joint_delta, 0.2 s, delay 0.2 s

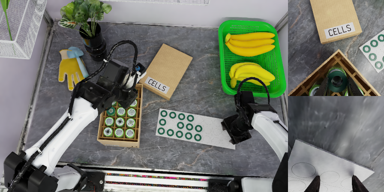R joints 2 90 47 -55 -1 67, 212 -295 19, -11 2 -99, -91 -41 9, 50. L joints -27 85 72 -45 8 14, 323 112 171, 38 -35 -86, -68 -73 0, 30. Camera 43 53 901, 34 2 -94, 6 -100 0

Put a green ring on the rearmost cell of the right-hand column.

R500505498508507506499 L501512506502502500496
